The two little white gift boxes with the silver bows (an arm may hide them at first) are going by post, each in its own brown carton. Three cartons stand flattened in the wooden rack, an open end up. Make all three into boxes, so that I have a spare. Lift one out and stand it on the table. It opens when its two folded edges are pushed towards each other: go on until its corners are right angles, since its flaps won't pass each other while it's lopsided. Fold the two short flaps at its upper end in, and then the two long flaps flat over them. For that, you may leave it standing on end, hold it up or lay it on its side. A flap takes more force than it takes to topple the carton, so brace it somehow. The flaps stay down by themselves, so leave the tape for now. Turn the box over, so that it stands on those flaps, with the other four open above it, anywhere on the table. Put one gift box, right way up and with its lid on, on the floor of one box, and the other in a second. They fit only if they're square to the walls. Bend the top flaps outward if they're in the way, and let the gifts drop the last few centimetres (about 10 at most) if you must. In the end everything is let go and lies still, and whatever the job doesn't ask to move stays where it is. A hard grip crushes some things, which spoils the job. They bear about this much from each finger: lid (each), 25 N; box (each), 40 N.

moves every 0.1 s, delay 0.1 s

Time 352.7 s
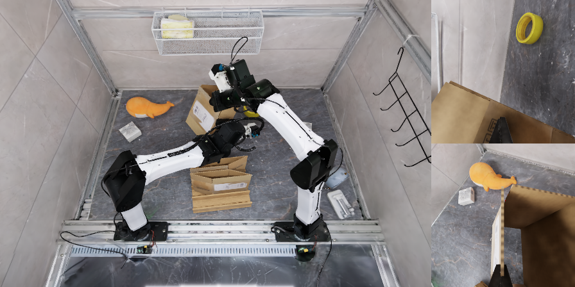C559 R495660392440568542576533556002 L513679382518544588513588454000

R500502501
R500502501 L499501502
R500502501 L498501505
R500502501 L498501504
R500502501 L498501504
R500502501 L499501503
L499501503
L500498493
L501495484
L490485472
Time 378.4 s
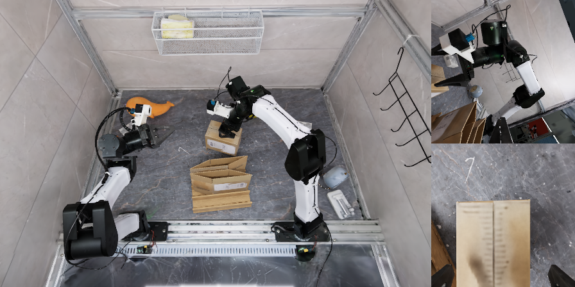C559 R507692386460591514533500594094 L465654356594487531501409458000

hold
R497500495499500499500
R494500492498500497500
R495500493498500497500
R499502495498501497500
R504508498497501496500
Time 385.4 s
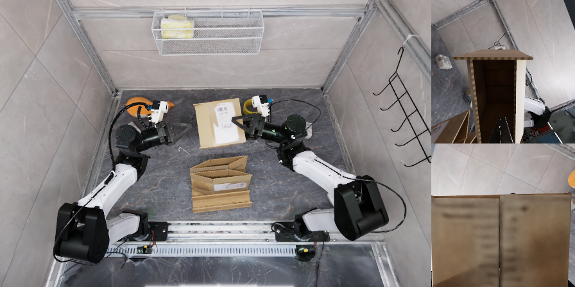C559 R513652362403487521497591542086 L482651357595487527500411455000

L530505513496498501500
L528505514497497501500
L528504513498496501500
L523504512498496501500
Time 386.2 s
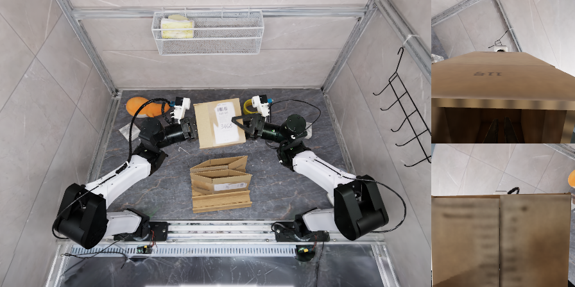C559 R513652362403488521497591541086 L497652360595489529502409458022

L502501503500499500540
L501502503499500500540
L501502502499500500525
L501499500500501500511
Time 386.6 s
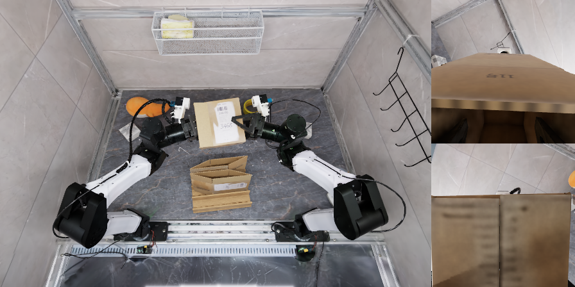C559 R513652362403487521497591542086 L497652361595490530503409459069

L501499500501501500508
L501499500501501500508
L500499500501500500508
R500502500500500499514 L500499499501500500508
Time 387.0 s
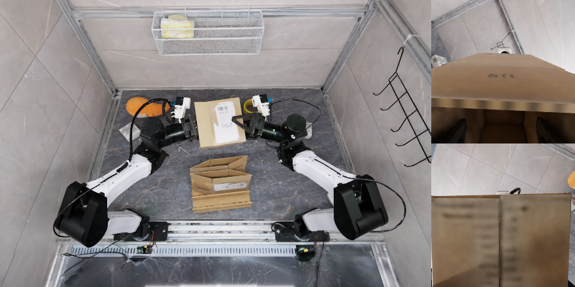C559 R513652363403487521497591542086 L498652362595490530503409459070

R501501500500500499510 L500499499501500500508
R501501500500500499507 L500499499501500500508
L500499499500500499508
R500498498 L500499499500500499508
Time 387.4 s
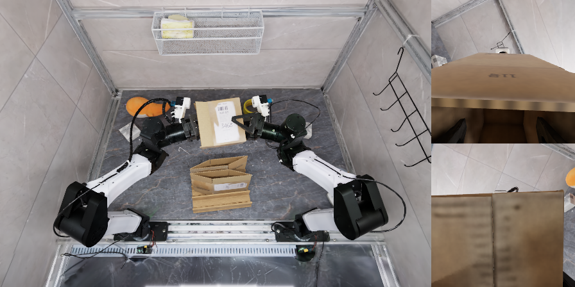C559 R513653363403489522498591540094 L498652362595490530503409459070

R500497498 L500499499500500499508
R512497500 L500499499500500499508
R524496502 L500499499500500500508
R532498498506501496500 L488500498500500500508
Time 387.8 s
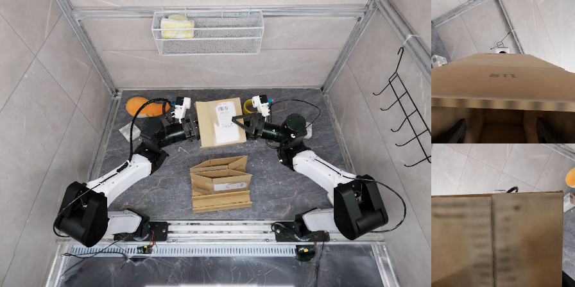C559 R515652364403489522499591541094 L498652361595490530503409458070

R533500493511502491500 L477500497500500500508
R515506479519501483500 L457503498500497501508
R499513472524500477500 L442506499499494503508
R490518470525498471500 L436513510497486508508
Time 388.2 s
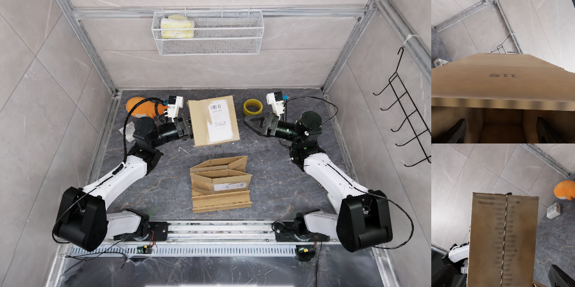C559 R523650360403496525511582557094 L486651363593488535505410456070

R488522471526496468500 L438520522494479513508
R491527473525494466500 L439531528491474518508
R494533472524492465500 L436536531488471521508
R497535469522489465500 L429538527488470524508
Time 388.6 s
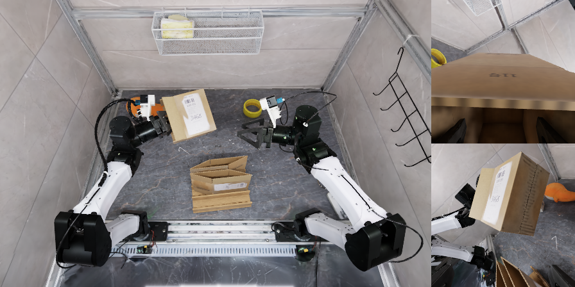C559 R519650351404517521527555579094 L466654371582500557527412462070

R500533466522485465500 L425541521487470526508
R503530464522481467495 L423546510484473528508
R504528464521479467495 L423549502481475530508
R506529464519476469492 L423551491478478531508
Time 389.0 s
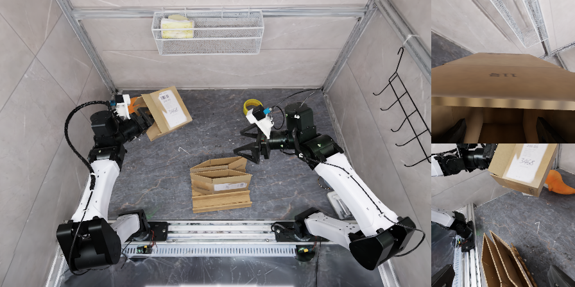C559 R517653341410541514525523594090 L441662379556524579558420484070

R508528463518473470492 L424554484475481531508
R507533464517472472492 L427558473471485530507
R504538463515471473492 L431558464467488530507
R496551472510479479492 L439555453464492528508
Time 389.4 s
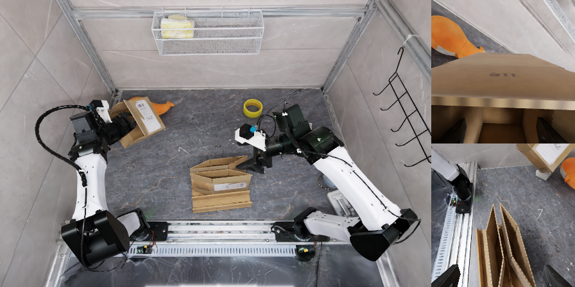C559 R516659331422562501501499600079 L415673376526554580580441514070

R489558483505487486492 L445551445462495526508
R488554493502495492492 L454547436459499523507
R487543500501499496492 L461544430457501520507
R489520504502501500492 L472538423455505515507
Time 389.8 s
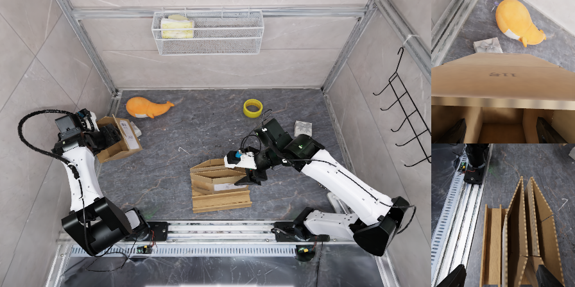C559 R513676325431572495488496599068 L397684363503580560590472534070

R492509505501502501492 L480533418454507512507
R495505503499502501492 L490535427460508507507
R497506500497502500492 L497540438466507503507
R498508498496501499492 L503542455476505500507
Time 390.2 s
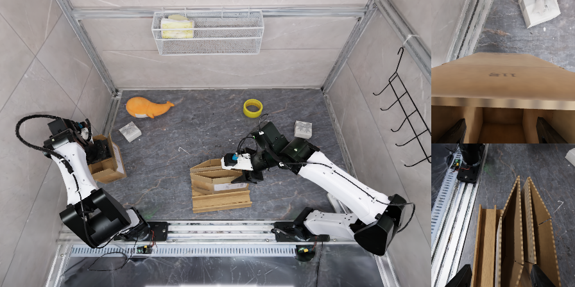C559 R511676327430571498488491599056 L390692347492595531594497535070

R499508497496501499492 L506545466482503497507
R499508497496501499492 L507540476488501496507
R499505498497501499492 L504534484492500497507
R499502499498500500492 L503529487494500498507
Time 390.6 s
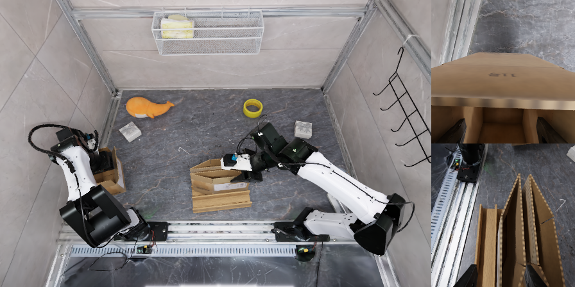C559 R511678326430572497489494599045 L390703341493598521594500533070

R499500499499500500492 L504527488494500497507
R500499499500500501492 L505524487494500497507
R500499499500500501492 L505523487494499496507
R500499499500499501492 L506518486494499496507
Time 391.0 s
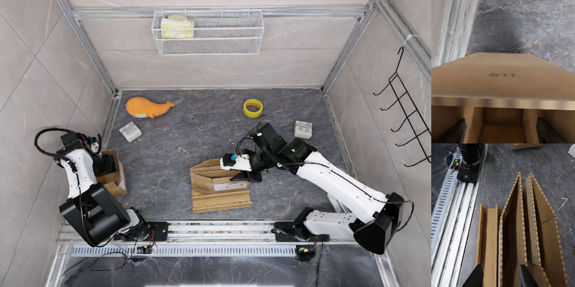C559 R511678326431572497490495599034 L390708342492597521595501532070

R500498499500499501492 L506514486494499496507
R500498499500499500492 L507511485494499496495
R500498499500499500492 L508511484493499496495
R500498499500499501494 L509511483493499495492
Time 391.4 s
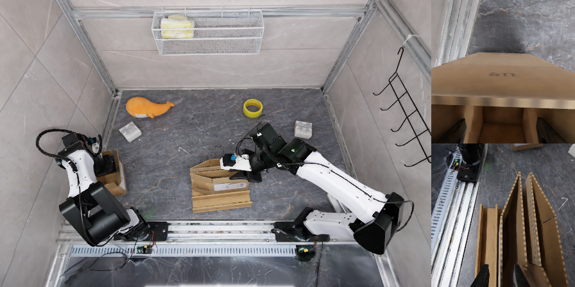C559 R511678326431572496490495599022 L389709342491597522595502533067

L509511482493499495492
L509510484493500495492
L508506488495500496492
L506495491496500498492
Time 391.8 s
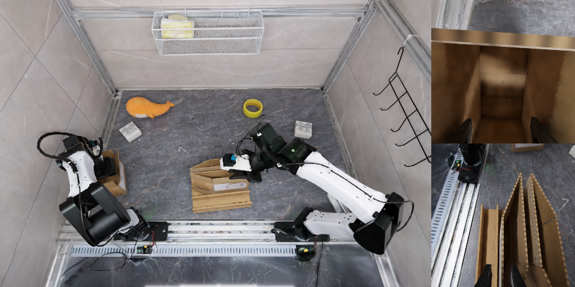C559 R511678326430571496489495599020 L391711339494598518594500533055

L504485493498500499492
L503468493499500499493
L501451495
L501443494503500502500
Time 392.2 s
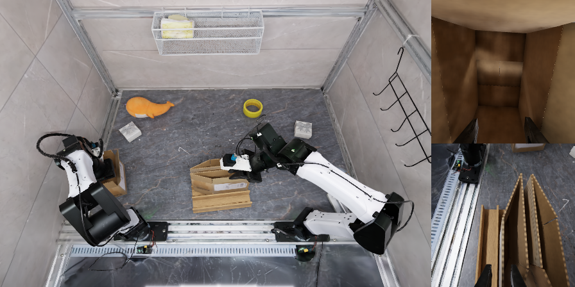C559 R511678326430571496489495599020 L392708337496599514594499533046

L504444491
L507457489
L507468491
L506481493
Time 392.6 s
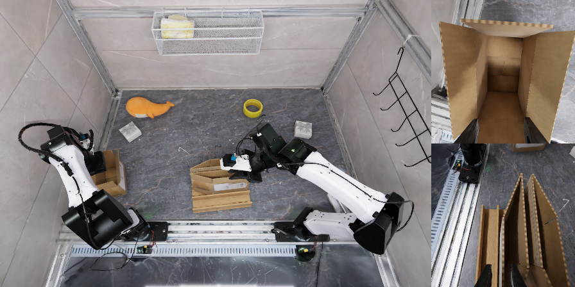C559 R511678326430571495489495599020 L392692335494599516594500534046

L504488496
L502491499
L501491502
L499491503503500501500
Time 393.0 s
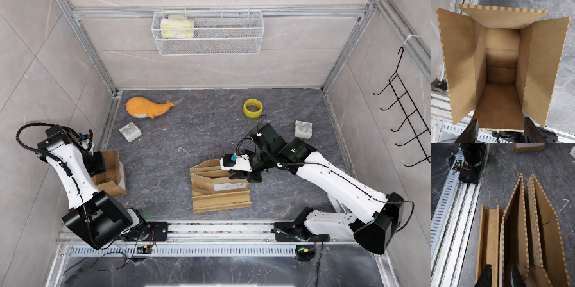C559 R511678326430571495489495599020 L393691333496599513594499533046

L499491504503500501500
L499492504503500501500
L500495503
L501498502
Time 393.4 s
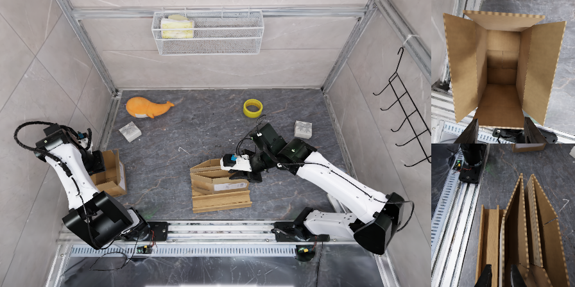C559 R511678326430571495489495599020 L392689334495599515594500533046

hold
hold
hold
hold
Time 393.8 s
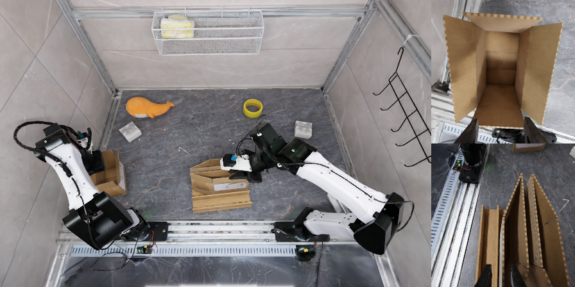C559 R511678326430571495489495599020 L393689334495599516594499533046

R495505500 L500499500500500501495
R490510500 L500499500500500501495
R483517501 L499500500500500501492
R478526502 L499500499500500500492
R477533503499503497500 L499501500500500500492
